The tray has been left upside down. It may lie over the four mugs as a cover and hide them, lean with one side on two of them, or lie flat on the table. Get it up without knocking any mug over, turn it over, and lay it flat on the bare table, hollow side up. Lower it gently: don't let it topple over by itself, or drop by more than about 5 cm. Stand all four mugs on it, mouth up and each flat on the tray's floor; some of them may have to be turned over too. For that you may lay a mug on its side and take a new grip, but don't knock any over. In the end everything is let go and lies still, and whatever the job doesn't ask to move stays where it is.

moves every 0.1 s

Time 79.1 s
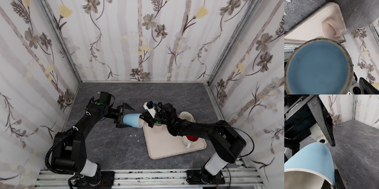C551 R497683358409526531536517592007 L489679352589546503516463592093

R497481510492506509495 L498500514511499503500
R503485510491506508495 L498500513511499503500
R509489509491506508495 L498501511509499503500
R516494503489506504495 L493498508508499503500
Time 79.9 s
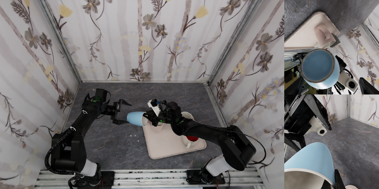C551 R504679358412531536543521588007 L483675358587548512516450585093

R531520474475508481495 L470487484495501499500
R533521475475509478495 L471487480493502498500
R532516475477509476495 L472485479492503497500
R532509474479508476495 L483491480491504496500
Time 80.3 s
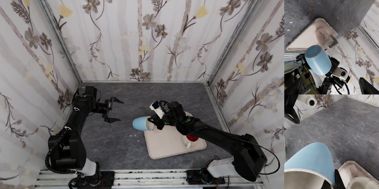C551 R512682351422554533551523583007 L472670358585550515516448584093

R534506472481507475495 L494496480491504495500
R538508471481507474495 L503500481490503495500
R540510469481507472495 L504499485491502495500
R542513469481507471495 L504499488492501495500
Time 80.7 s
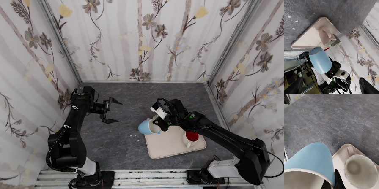C551 R519681345438573528557517581007 L471669356586551511519450584093

R544514470481507471495 L504499490492500495500
R545518472482508470495 L503499492493500495500
R546523474482509469495 L502500494495500497500
R545531477482510469495 L501501496496500498500
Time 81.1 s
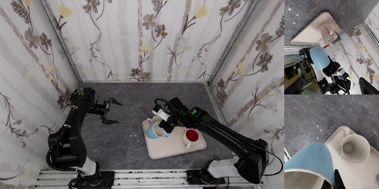C551 R527681340455586523560510579007 L472669354587548509517453586093

R546534479482511469495 L500501498
R542537482484511472495 L500502499
R537537484486511475495
R529528486489510482495
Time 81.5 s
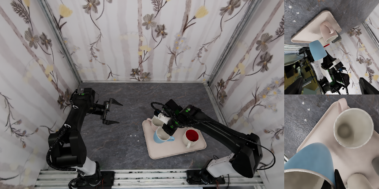C551 R536690338478596516564502577007 L472669353588547508517454587093

R524528486491510486495
R523530485491510488495
R522533485491510489495
R519529487491510490495
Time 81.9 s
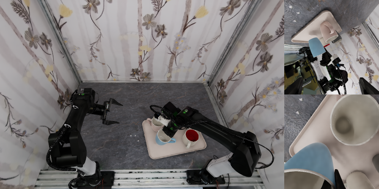C551 R538695337484598514564499577007 L472669353588547508517454587093

R516526488492510492495
R515523489493510493495
R515523488492510493495
R515523487492509493495
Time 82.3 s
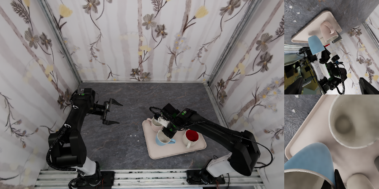C551 R538698338484598515564499577007 L472669353588547508517454587093

R515523487492510493495
R516523487492509493495
R516520486492509493495
R516517487492510493495
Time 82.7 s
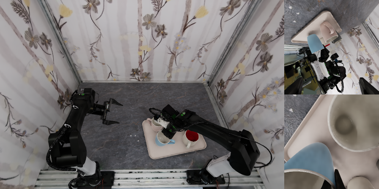C551 R538701338484598515564499577007 L472669353588547508517454587093

R516515486492510493495
R516514486492509492495
R517515486491509492495
R517515485491510492495
